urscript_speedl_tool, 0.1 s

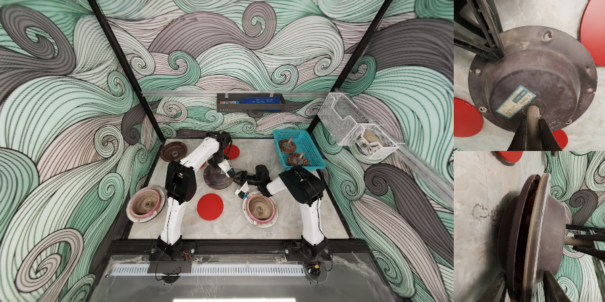R 40 743 415, -93 25 27, -25 -97 6, 36. L -45 674 438, 0 100 0, -74 0 -68, 15. Camera 795, 0 76 65, 100 0 0

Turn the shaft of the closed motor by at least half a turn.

speedl(in_tool([-0.003, 0.020, -0.003, 0.01, -0.02, 0.03]), a=5) # right
rq_move(157) # right
speedl(in_tool([0.000, 0.000, 0.000, 0.00, 0.00, 0.00]), a=5) # left
rq_move(255) # left
